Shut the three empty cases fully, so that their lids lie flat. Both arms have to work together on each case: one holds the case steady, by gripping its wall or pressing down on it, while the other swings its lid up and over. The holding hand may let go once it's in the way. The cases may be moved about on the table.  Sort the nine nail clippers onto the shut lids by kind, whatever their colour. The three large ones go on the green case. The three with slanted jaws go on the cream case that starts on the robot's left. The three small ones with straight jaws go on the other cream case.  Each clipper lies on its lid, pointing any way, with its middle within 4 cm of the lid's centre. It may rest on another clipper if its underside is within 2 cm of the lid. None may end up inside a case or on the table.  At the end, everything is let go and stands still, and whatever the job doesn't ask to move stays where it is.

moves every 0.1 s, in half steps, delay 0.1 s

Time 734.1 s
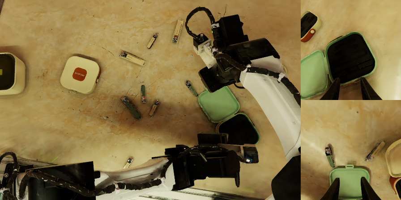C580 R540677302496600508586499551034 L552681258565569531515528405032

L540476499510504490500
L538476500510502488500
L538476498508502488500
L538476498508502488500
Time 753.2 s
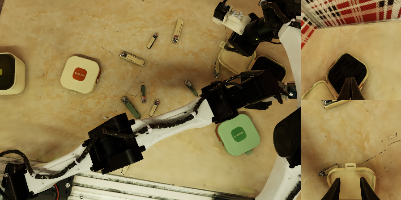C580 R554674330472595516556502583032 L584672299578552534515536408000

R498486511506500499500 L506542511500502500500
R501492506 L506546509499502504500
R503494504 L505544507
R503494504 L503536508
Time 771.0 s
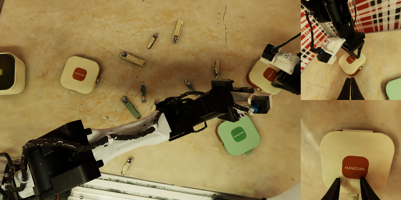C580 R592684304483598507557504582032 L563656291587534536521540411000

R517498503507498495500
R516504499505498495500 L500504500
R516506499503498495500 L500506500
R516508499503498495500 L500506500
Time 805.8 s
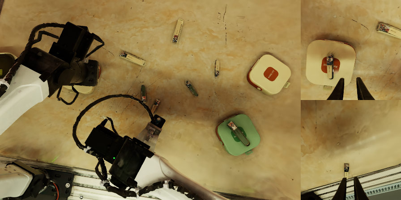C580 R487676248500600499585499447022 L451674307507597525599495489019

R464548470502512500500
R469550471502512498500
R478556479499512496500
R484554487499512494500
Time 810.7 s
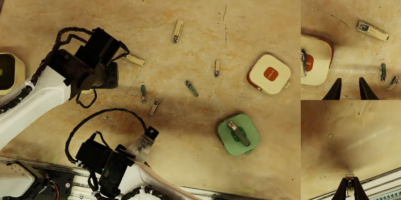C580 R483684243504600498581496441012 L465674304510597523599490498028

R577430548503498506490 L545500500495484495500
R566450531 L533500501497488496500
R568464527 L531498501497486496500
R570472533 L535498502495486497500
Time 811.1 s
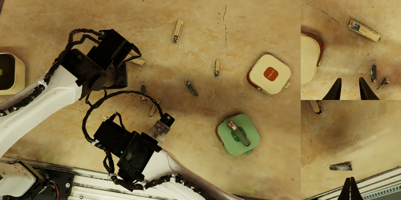C580 R492677251502600499580498440000 L471674304511597522599488504028

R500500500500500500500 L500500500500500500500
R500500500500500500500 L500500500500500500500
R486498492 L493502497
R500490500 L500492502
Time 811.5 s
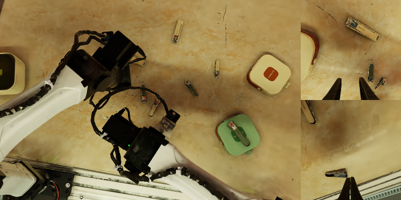C580 R495679251504600497581495442000 L473675303511597521599488506028

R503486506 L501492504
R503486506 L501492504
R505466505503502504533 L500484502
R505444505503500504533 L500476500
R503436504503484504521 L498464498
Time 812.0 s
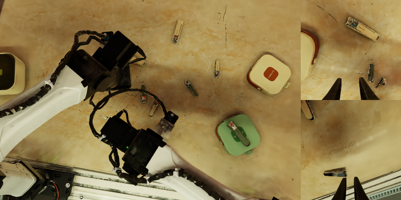C580 R495679251505600496581494442022 L473675303510597521599488506028

R499434504503470506500 L498452498
R500442502503458506500 L500436498
R500446500503450506500 L499430496
R496448499503444508500 L497432494
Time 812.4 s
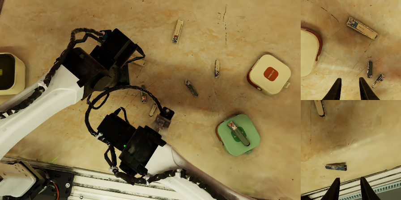C580 R494674251505600496588494454033 L472671302510597521599488506028

R490450500503442508500 L494436491
R486454500505442507500 L494442491
R482458499506442509500 L494446489
R481466497505440507500 L496460490
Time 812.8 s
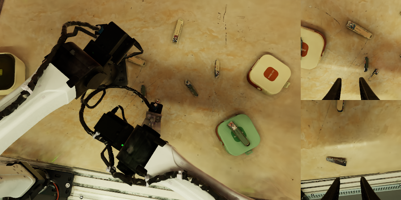C580 R492671252504600497597496478033 L472663302511597522599487506028

R483472497503440506500 L497472492
R482474499503440506500 L499480494
R479480497503440504500 L502482498
R479488497503438504500 L504482499
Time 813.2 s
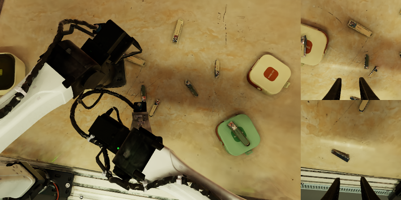C580 R490669251502600499600498506033 L471661301510597521599488507028

R479494495502438502500 L504480501
R481496497503440504500 L504482501
R480496499505440503500 L502486502
R480500501505440505500 L502494500
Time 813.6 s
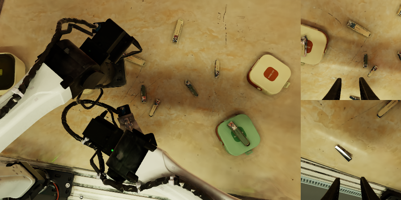C580 R487670250503600498594498534033 L471659301511597522599488506028

R478502504505440505500
R481506505505440507500
R481508507505440507500
R485512505505440507500
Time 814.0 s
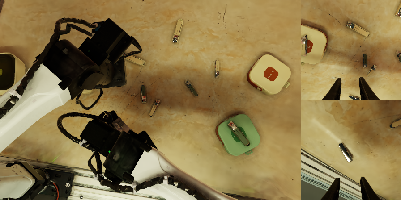C580 R486671250502600499581499559033 L471658301511597522599487506028

R488516502505444505500
R492516499505456503500
R492514501505464503500
R492514501505472503500
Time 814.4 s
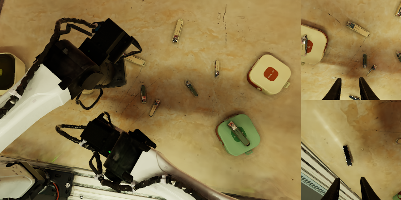C580 R485674250501600500564500577033 L471658301511597522599487506028

R494516501505474503500
R494512501504480501500
R494506501502486502500
R494500503503492504500
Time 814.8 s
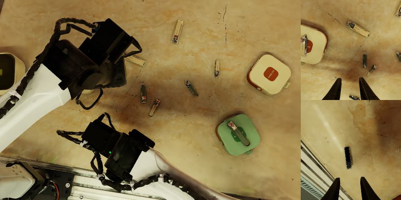C580 R485676250501600500555500583033 L471658301511597522599487506028

R494498503503494504500
R494496503505496503500
R496496501
R498496500
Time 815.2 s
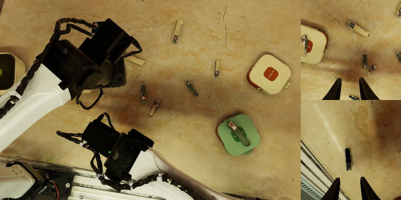C580 R484677250500600500553500585033 L471658301511597522599487506028

R500496500
R500494500
R498492500
R498492500
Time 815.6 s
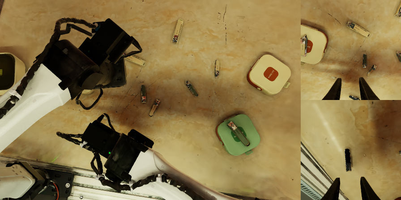C580 R484677250501600501552499585033 L471658301511597522599487506028

R498492500
R498492500
R500492500
R500492500
R500494500
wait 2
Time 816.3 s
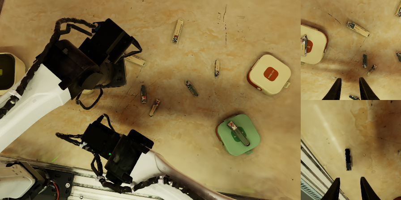C580 R484676250499600502552499585033 L471658301511597522599487506028

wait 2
R500514498498498500500
R500528498498496498500
R497544496496494499500
R495552495496492499500
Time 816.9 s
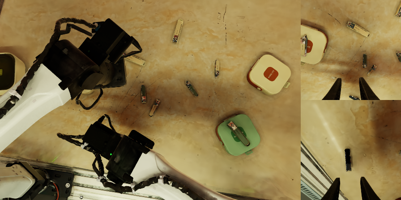C580 R484678250500600502552499585033 L471658301511597522599487506028

R495554495495492497500
R495556497495494495500
R495554497495494495500
R497552496495496497500
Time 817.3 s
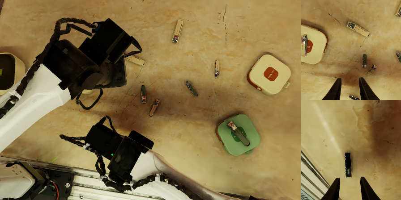C580 R484682250499600502550498587033 L471658301511597522599487506028

R499548494495496497500
R499540494495498497500
R497538494495498495500
R499540494495498495500
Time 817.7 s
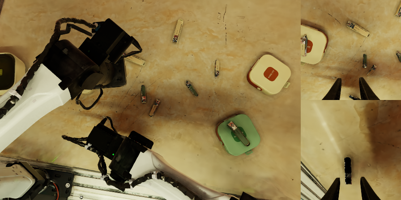C580 R484685250499600503549498587033 L471658301511597522599487506028

R501544494495498495500
R503540495495498495500
R503534495495498495500
R501530496495498495500
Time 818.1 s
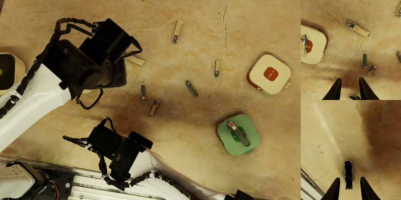C580 R484688250499600503549498587033 L472658301511597522599487506028

R503528495495498495500
R505528493493498493500
R505524493495500495500
R501512496
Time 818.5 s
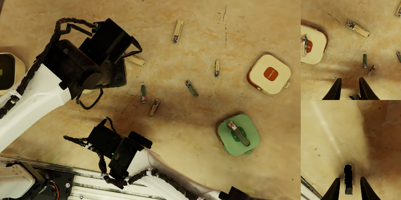C580 R484690249501600502548498588033 L472658301511597522599487506028

hold
hold
hold
R497498496498500500468
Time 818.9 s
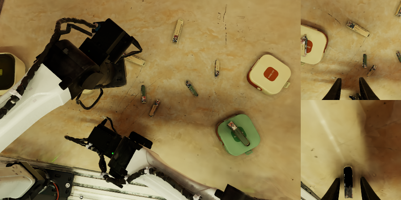C580 R484691249502600501548498588033 L472658301511597522599487506028

R497496494498500500468
R497496496498500500487
R497496496498500500490
R498498498498500500490
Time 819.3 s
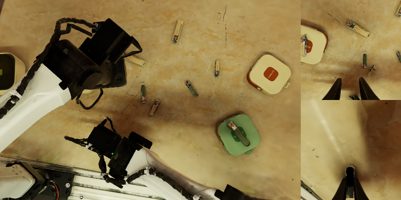C580 R484691249501600501548499588011 L472658301511597522599487506028

R498496498498500500490
R498496498
R498496498
R496496501
R496498501
R496498503
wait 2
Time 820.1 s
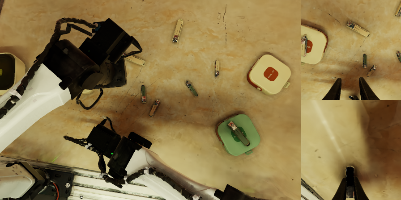C580 R483691249501600500548500588011 L472658301511597522599487506028

hold
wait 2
R502474500500502500490
R502450502
R516426509502508500490
